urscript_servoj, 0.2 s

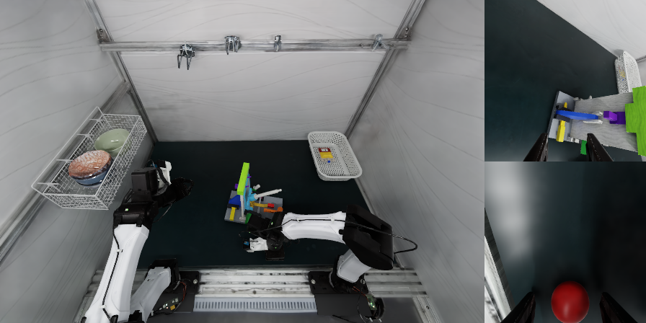R joints 66 95 51 -49 0 -26, 109 -76 20, 0 -3 -100, 100 2 -1, 56. L joints 2 49 52 -43 26 -28, 264 242 256, 72 -40 -57, 4 -79 61, 36. Camera -134 37 862, 65 1 -76, 0 -100 -1
servoj([1.1434, 1.6518, 0.8928, -0.8483, 0.0073, -0.4584]) # right
rq_move(103) # right
servoj([0.0358, 0.8562, 0.9152, -0.7581, 0.4552, -0.4941]) # left
rq_move(158) # left

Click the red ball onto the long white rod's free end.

servoj([1.1442, 1.6548, 0.8925, -0.8313, 0.0044, -0.4492]) # right
rq_move(102) # right
rq_move(157) # left
